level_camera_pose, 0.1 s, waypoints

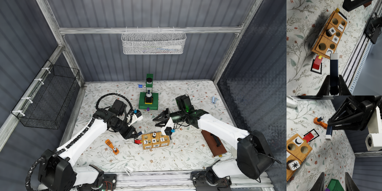R 65 688 372, -91 42 -3, -39 -81 44, 34. L -48 712 310, 62 79 -6, 52 -46 -72, 13. Camera 880, -1 77 63, 100 1 0
R516672343409542497461419544034 L488678328562579494552454428013

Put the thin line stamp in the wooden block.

R511674341405519475472411537037 L489674328565575495548454425000
